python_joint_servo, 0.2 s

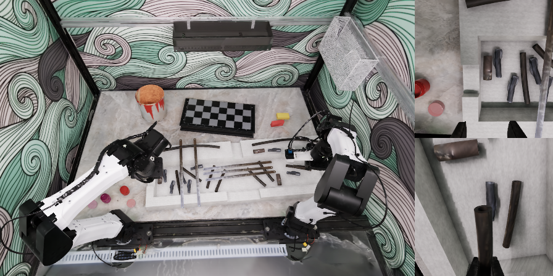R joints -25 84 58 -66 -2 -106, 213 -398 99, -1 3 -100, 99 -16 -1, 9. L joints -38 65 55 -69 -11 -40, 183 198 156, 28 1 -96, 4 -100 0, 36. Camera -180 21 918, 55 -3 -83, -4 -100 1
right.servo_j([-0.436, 1.469, 1.021, -1.154, -0.028, -1.846])
right.gripper.move(0.009)
left.servo_j([-0.664, 1.129, 0.968, -1.200, -0.187, -0.704])
left.gripper.move(0.036)

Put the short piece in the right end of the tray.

right.servo_j([-0.432, 1.406, 0.960, -1.128, -0.029, -1.806])
right.gripper.move(0.000)
